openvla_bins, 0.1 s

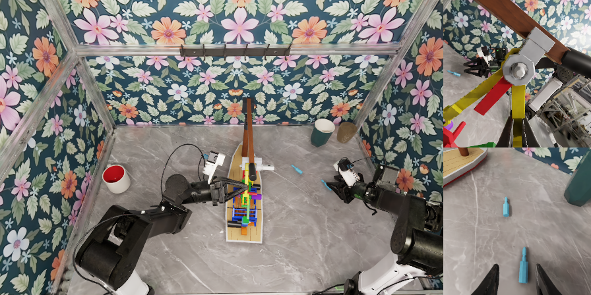R 416 127 958, -46 -17 87, 79 -53 32, 39. L 61 114 741, 99 -13 -6, -5 8 -100, 11. Camera 900, 0 -63 -78

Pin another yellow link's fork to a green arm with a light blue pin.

130 129 130 125 129 130 103 128 128 128 128 128 128 0
